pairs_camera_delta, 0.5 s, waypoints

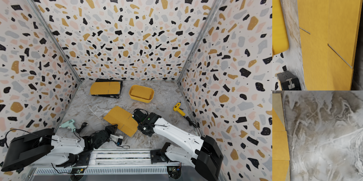R 62 282 670, -3 52 85, 83 48 -27, 0. L -154 282 725, 49 -24 84, -28 87 41, 24. Camera 791, 2 -64 -77

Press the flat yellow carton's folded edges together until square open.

R: position x=-10 y=+0 z=+10 rotation rx=-0.4 ry=+0.0 rz=-0.3 | L: position x=-45 y=+13 z=-31 rotation rx=-14.7 ry=-7.5 rz=-4.8 grip=+8
